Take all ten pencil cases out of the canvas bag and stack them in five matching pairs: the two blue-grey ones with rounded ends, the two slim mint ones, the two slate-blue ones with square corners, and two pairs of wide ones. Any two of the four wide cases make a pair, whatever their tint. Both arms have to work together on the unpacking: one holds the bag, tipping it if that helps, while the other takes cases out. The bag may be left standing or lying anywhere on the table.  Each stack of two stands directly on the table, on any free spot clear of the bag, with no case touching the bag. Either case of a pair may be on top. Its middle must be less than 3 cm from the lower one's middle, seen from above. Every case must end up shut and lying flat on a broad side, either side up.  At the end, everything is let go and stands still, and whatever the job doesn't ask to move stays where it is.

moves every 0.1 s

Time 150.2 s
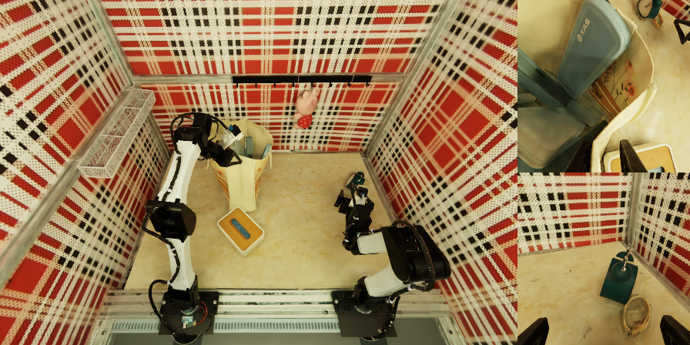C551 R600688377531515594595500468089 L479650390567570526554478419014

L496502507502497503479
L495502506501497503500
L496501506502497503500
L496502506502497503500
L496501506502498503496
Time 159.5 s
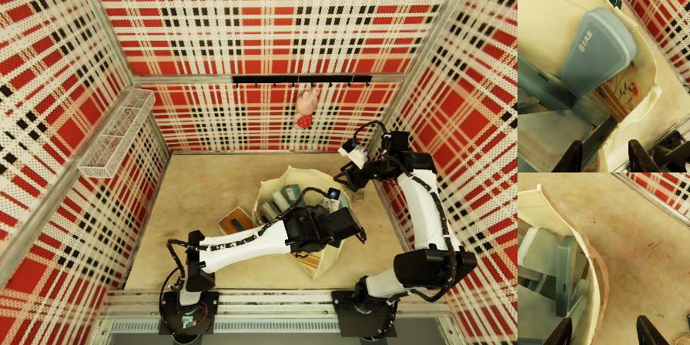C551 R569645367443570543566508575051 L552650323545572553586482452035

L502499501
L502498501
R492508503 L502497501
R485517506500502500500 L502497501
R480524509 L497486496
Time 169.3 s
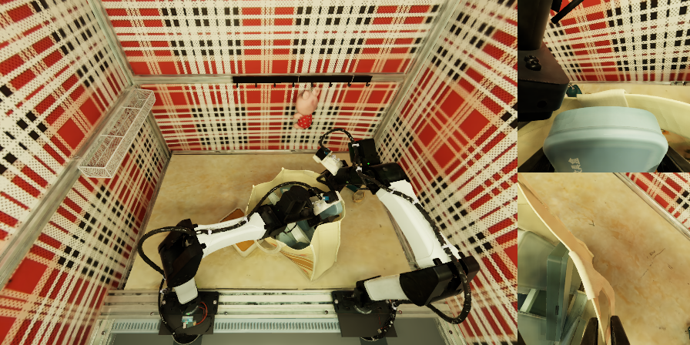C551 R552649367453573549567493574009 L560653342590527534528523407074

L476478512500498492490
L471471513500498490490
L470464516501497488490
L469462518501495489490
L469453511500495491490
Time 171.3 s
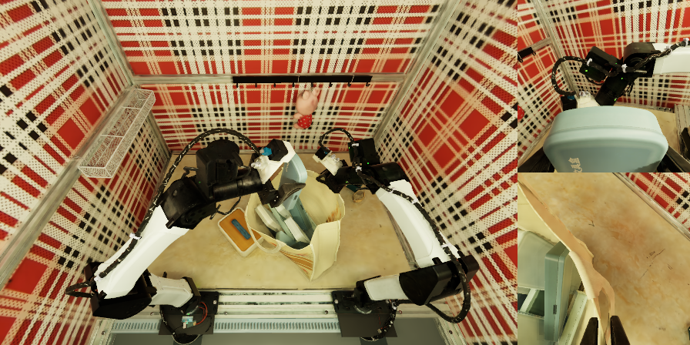C551 R552649367452573549567493574009 L520594330590518539536516408074

L495502515499493500490
L498501510499495500490
L499499505500497499490
L499498502
L500498500
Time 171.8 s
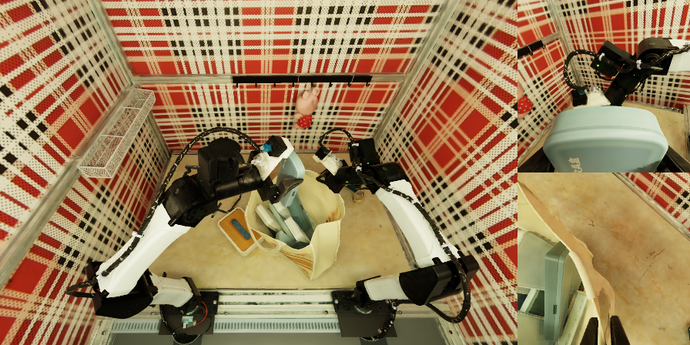C551 R552649368453573549567493574009 L519595333588519544541515410074

L500497499
L500498499
L500498499
L500498499
L500498499
hold
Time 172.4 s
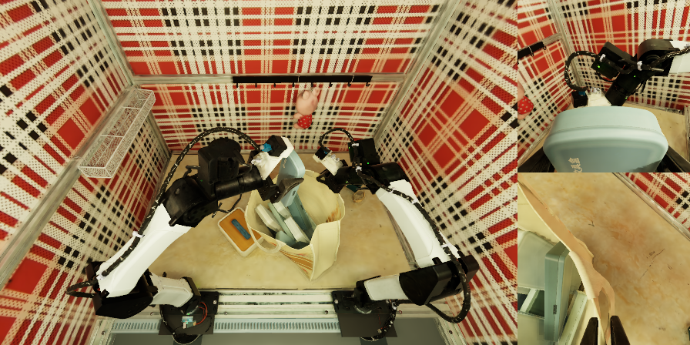C551 R552649368453573549567493574009 L519595334588518544542515410074

hold
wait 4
L484499497498498503490
L470500496497496507490
L457499494496495509490
L452503491495495511490
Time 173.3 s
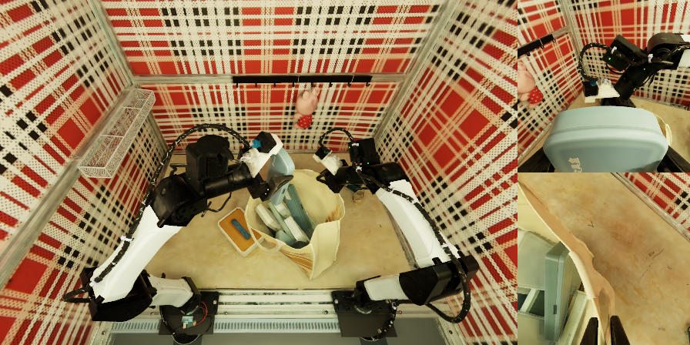C551 R552649368453573550567493574009 L510593335584522549547515413074

L452512488494496513490
L456522487492498515490
L462534492489498517490
L466541495488499517490
L470544495488499517490
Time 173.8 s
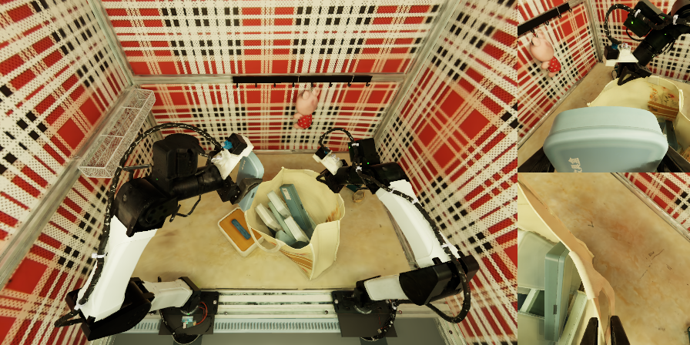C551 R552649368453573550567493574009 L494598335576535555553516417074

L474547497488500516490
L478550498488500516490
L480553501487500516490
L489539499490502511490
L489538500490502510490
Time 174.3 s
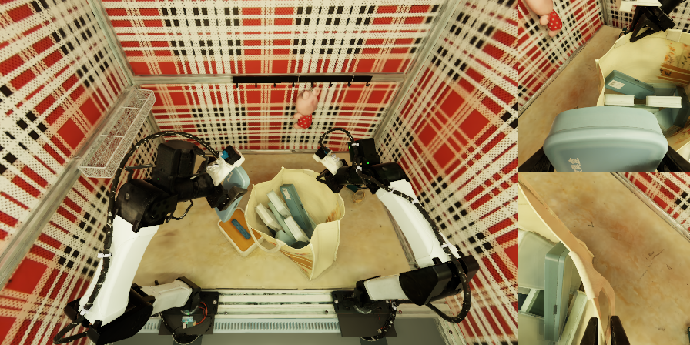C551 R552649368453573550567493574009 L483614338564555554555516418074

L488538501491502510490
L484544504489501511490
L490534500491502509490
L490534500491502509490
L489537501490502509490
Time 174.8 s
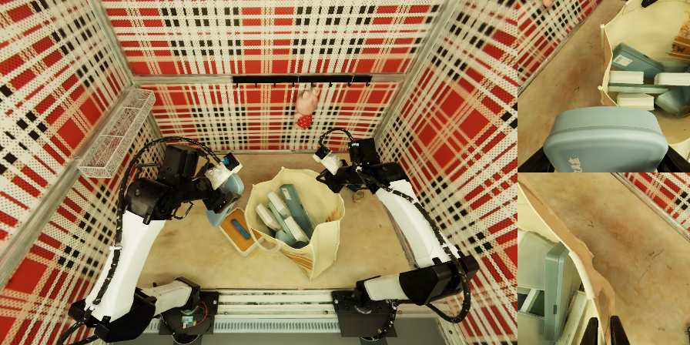C551 R552649368453573550567493574009 L478626341556565551556515419074

L484546505488500511490
L488535501490501508490
L489535502490501508490
L486538504490501509490
L482546506488500511490
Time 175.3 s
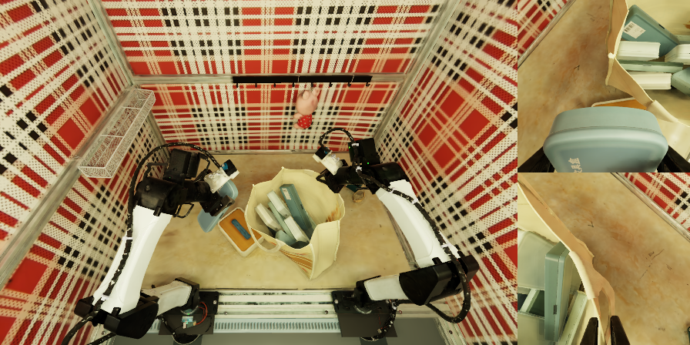C551 R552649368453573550567493574009 L472638344548574547557514419074

L487536504490500509490
L487535505491500509490
L485537505491500509490
L480544508489499511490
L478547510488499511490
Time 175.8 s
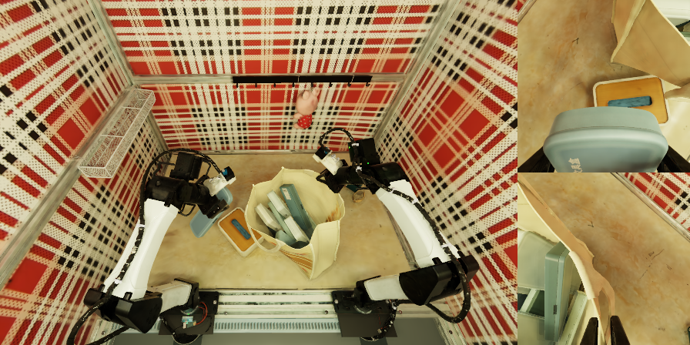C551 R552649368453573550567493574009 L465652347538583540559512420074

L478547510489499511490
L478546509489499511490
L485532504492501508490
L485532504492501508490
L482535504491500509490
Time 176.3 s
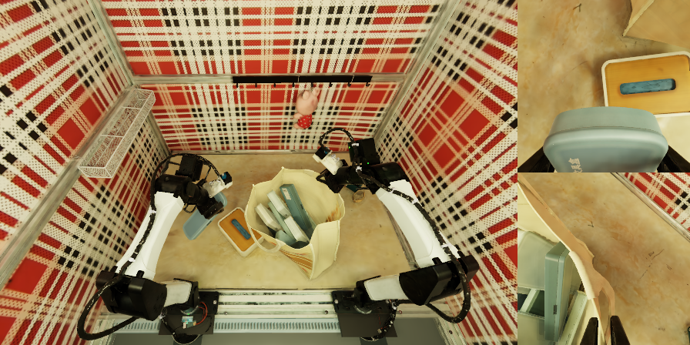C551 R552649368453573550567493574009 L458665351529589534560511421074

L478544505489499510490
L476548506487499511490
L475547505488499511490
L476545505488500511490
L483532501491500508490
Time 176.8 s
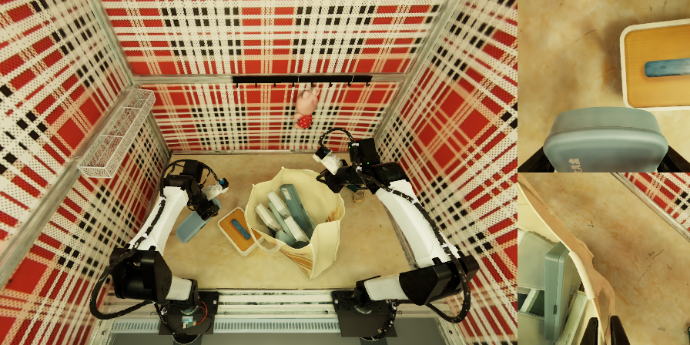C551 R552649368453573550567493574009 L450680356517595526561510422074

L483533500490500508490
L480535499490500508490
L476544500487499509490
L474548499486499510490
L475547499487499510490
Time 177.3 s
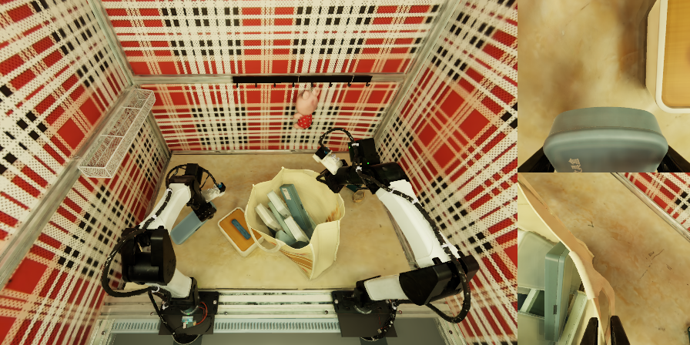C551 R552649368453573550567493574009 L442693359507598518563510423074

L476543498488500509490
L481532496490500507490
L484529494490500507490
L487526492490501506490
L488526491489501505490
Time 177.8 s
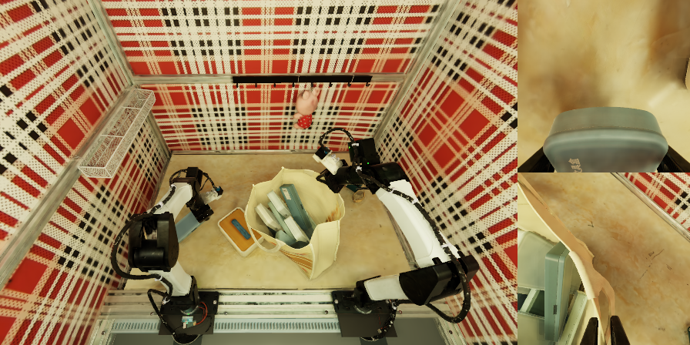C551 R552649368453573550567493574009 L436703362500599514563511423074

L488525489489500505490
L490522488490500504490
L492519487490501503490
L493518487490501503490
L494519487490501502490
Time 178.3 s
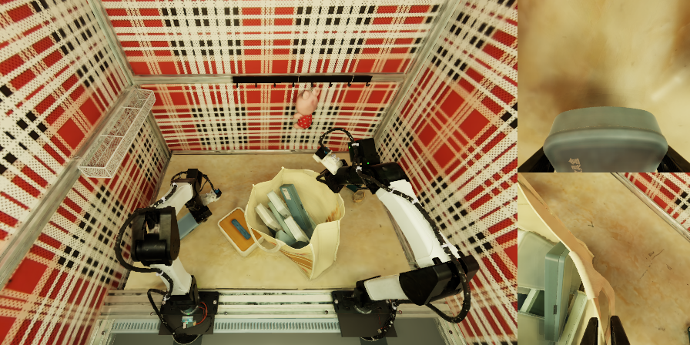C551 R552649368453573550567493574009 L433708363494599512564513424074

L495519488490501502490
L495519488490500501490
L497517488491501500490
L498514488491501500490
L500512488492501499490
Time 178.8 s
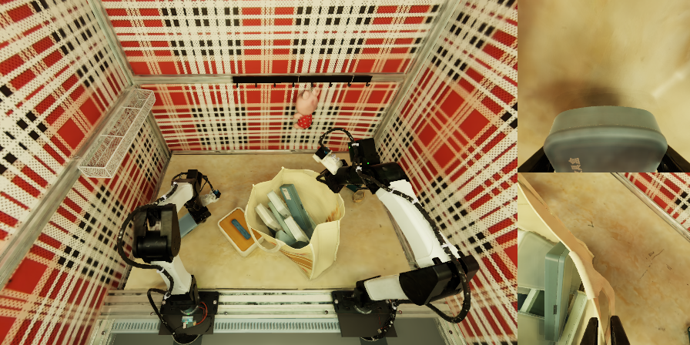C551 R552649368453573550567493574009 L431710363492599510564513424074

L501512487492501499490
L501511487492501499490
L502511487492501499490
L502510488492501499490
L502507489494501499490
L502504491496500498490
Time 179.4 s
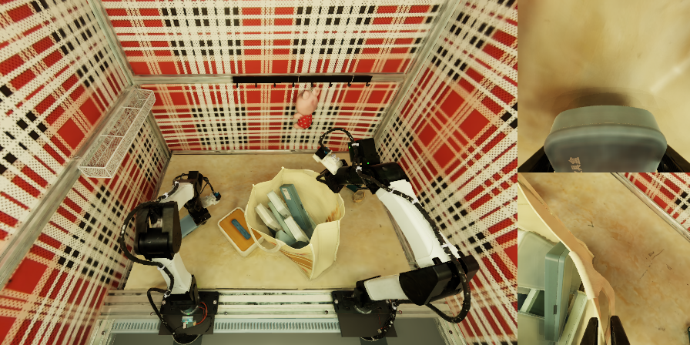C551 R552649368453573550567493574009 L431713362491599506562510422074

L502501494497500498490
L502500496
L502499498
L501498499
L501498501
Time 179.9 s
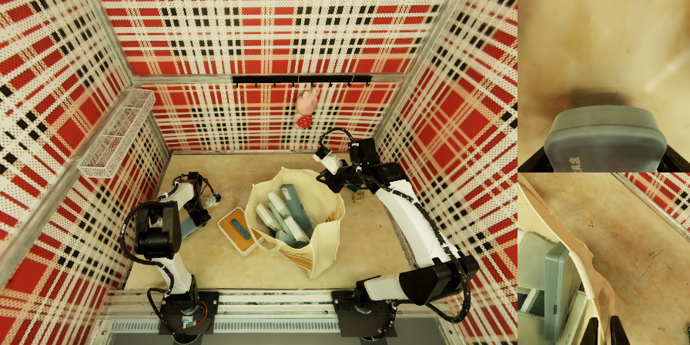C551 R552649368453573550567493574009 L431713360493600503563507422074

L500498502
L500498502
L499498502
L499498503
L499498502
L499498502
L499498503
L499498502
L499498502
hold
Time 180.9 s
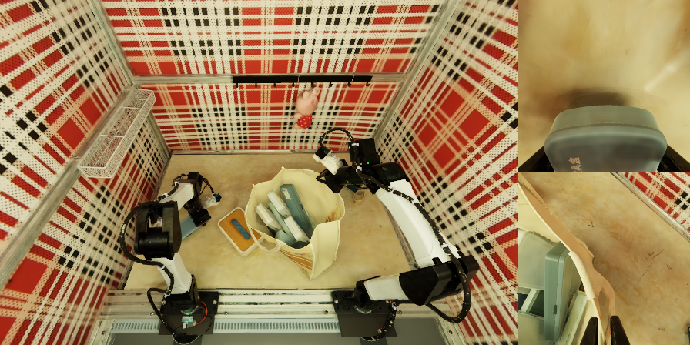C551 R552649368453573550567493574009 L431713360494600503563506422074

hold
L502502499496500501490
L505505498491500501490
L505510497491500501490
L503513494492501501490
L503510491495501501490
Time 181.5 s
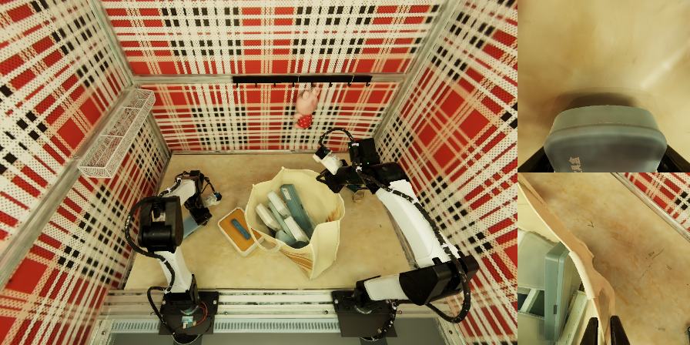C551 R552649368453573550567493574009 L431715361494600498564502423074

L502506492496501501490
L502505494497501501517
L502505494497501501517
L502494494497501501515
L502483494497501501500
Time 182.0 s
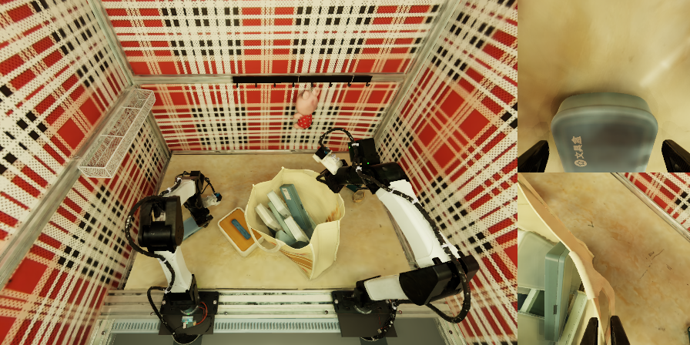C551 R552649368453573550567493574009 L432715361494600497564501423088

L503470496
L504460498
L510446501501503501500
L516435501501504501500
L523432498504511500500
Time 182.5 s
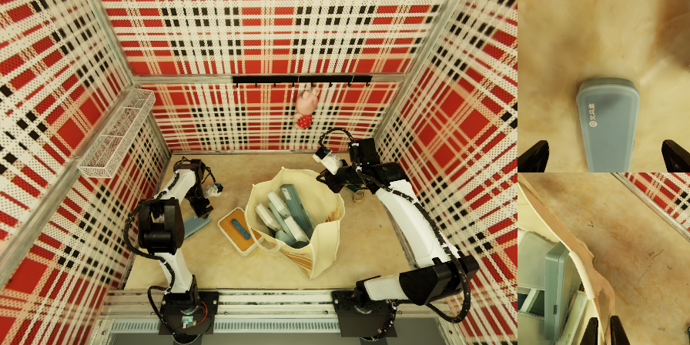C551 R552649368453573550567493574009 L435698365493600499561503421088

L528435492506516500500
L529441484507521500500
L530443485508524499500
L529444488510525499500
L530445489511526499500
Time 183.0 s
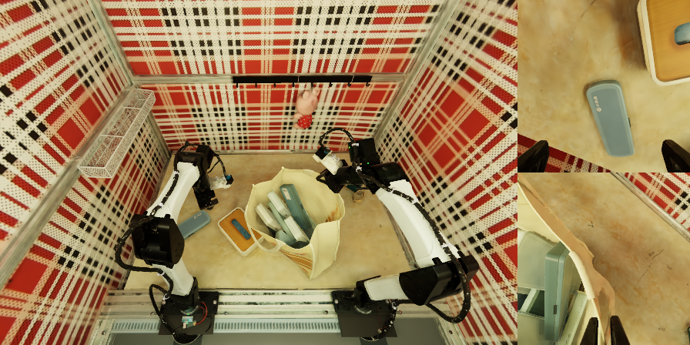C551 R552649368453573550567493574009 L447675363495599512540513409088

L532446489512526499464
L533447488512526499464
L534449488513526499480
L535451488513526499500
L537455488513526499500
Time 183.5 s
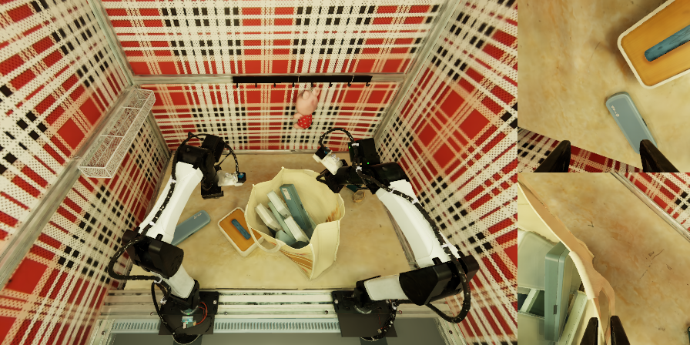C551 R552649368453573550567493574009 L460656361503596529511528405054

L539456488513526500500
L541459488514526500500
L542460489514526501500
L542463490515525501500
L542465492515524502500
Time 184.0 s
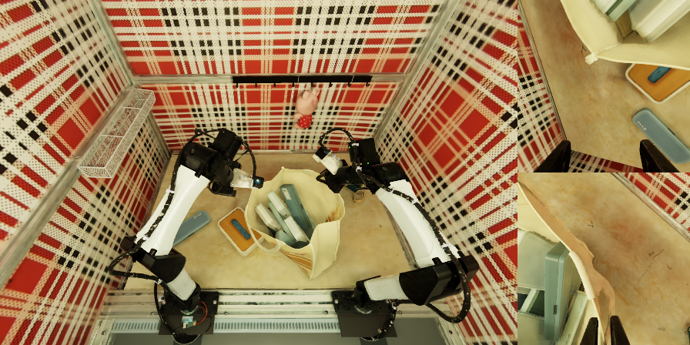C551 R552649368453573550567493574009 L478640355517590541480544412054

L541473494514522503500
L540478496512521504500
L531485499510516504500
L533488500510516504500
L536491500510516505500
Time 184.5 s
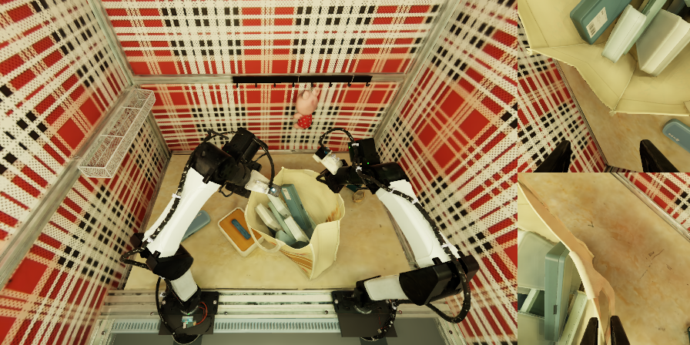C551 R552649368453573550567493574009 L493633352526585546459553426054

L537492500510516505500
L538501504508515505500
L537510506506513506500
L540515509505513506500
L533510509506510503500
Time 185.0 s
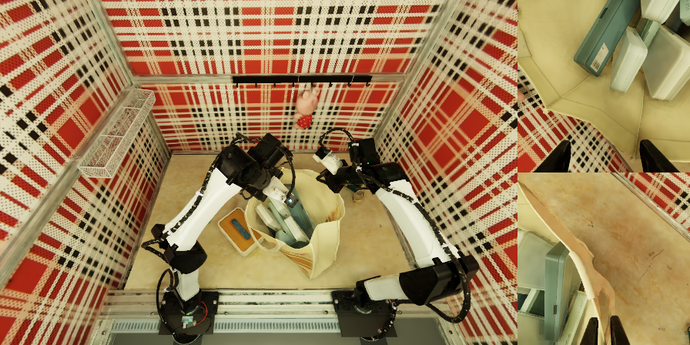C551 R552649368453573550567493574009 L508637351528586543442551437054

L532513510505508502500
L530516511505508502500
L536525512504508504500
L532526511503507504500
L531529511503507504500
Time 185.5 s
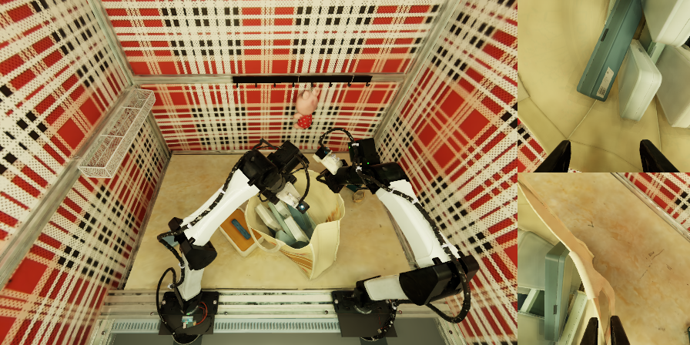C551 R552649368453573550567493574009 L518646353527587541434548442054

L529529511503507504500
L531530511503507504500
L529527510503506503500
L525527509502505503500
L521522508502505502500
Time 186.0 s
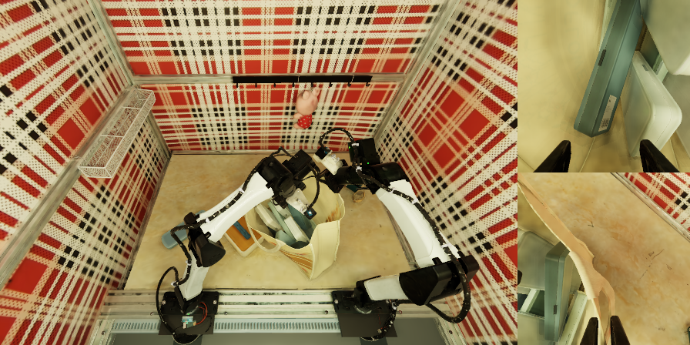C551 R552649368453573550567493574009 L526656354525589538428543446054

L519520507503504502500
L518519506503504502500
L516517504502504502500
L514515505502504501500
L512513505502503501500
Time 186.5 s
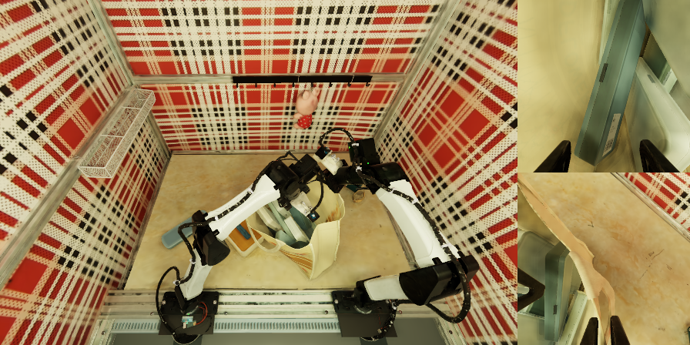C551 R552649368453573550567493574009 L530661355524590537425542448053

L512512504502503501500
L512513504502503501500
L512513503502503501500
L511511503502503501500
L509509503502503501500
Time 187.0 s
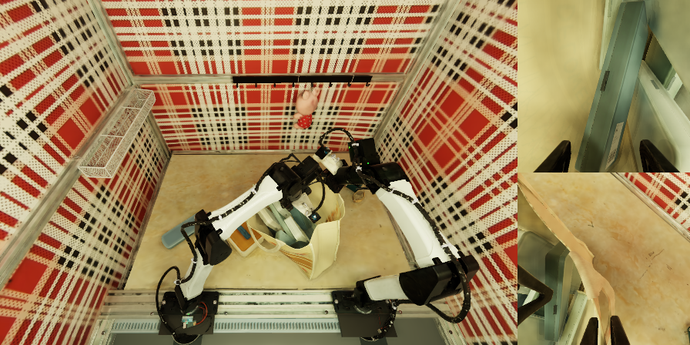C551 R552649368453573550567493574009 L531664356524590537424541449053

L508507503502502501500
L507505503502502500500
L507504503503502500500
L507503502503502500500
L505504502
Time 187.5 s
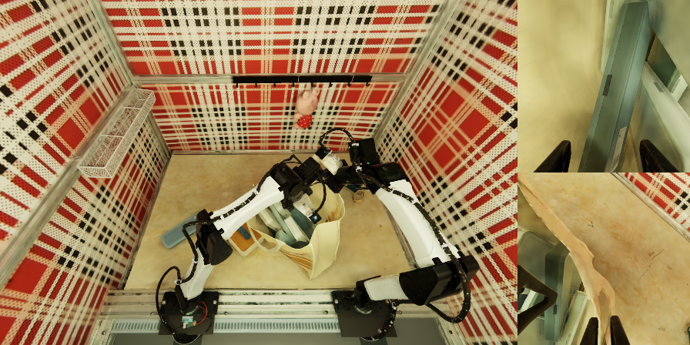C551 R552649368453573550567493574009 L533665356524590537424541451053

L503503501
L501502502
hold
hold
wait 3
L501506503501500500500
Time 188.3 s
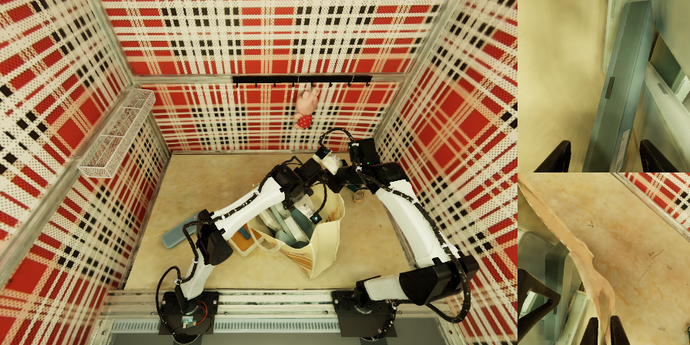C551 R552649368453573550567493574009 L533666357524589538423542452053

L502511506502500499500
L504516508
L505512510503500498500
L505499509504500496500
L505499509503500496500
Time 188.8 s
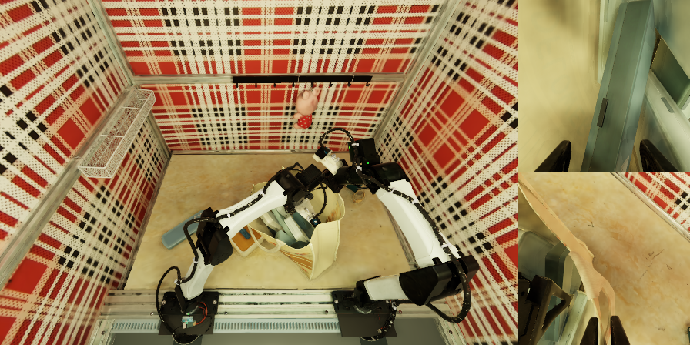C551 R552649368453573550567493574009 L535674358523589538422541453053

L504500509502500497500
L503502509502500498500
L501503507
L500506507
L500508507
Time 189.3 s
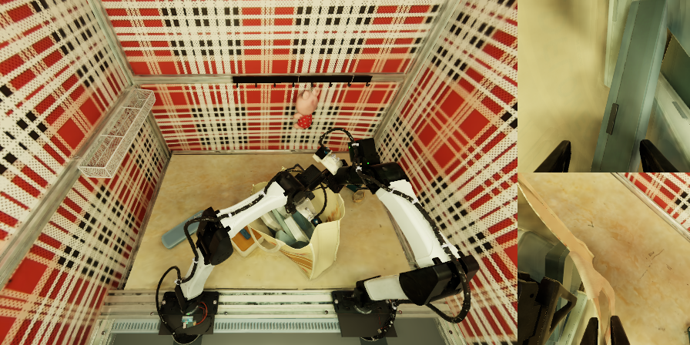C551 R552649368453573550567493574009 L537674359525588540422543454053

L500508508
L500509508
L499507508
L499504507
L499502506
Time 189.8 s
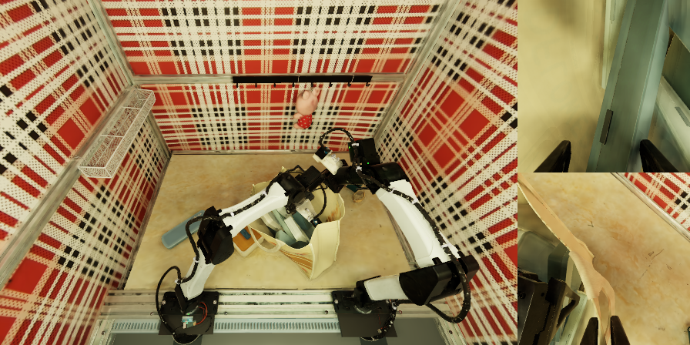C551 R552649368453573550567493574009 L537677360524589540422542454053

L500501506
L500501506
L500501506
L500500506
L500500505
L500500505
L501500504
L501499503
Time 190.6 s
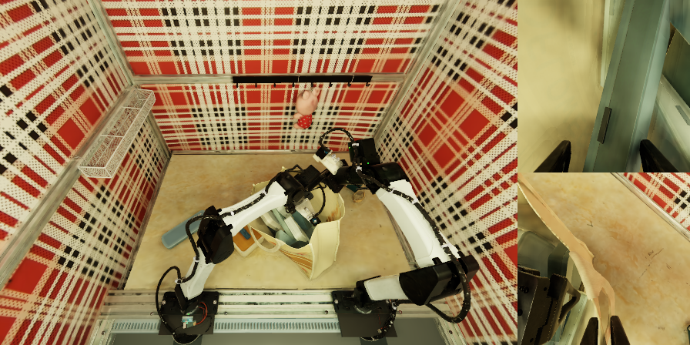C551 R553649368453573550567493573009 L536678361524589539422542453053

L502499502
L502499502
L502499502
L502499502
L502499502
L501499502
L501499501
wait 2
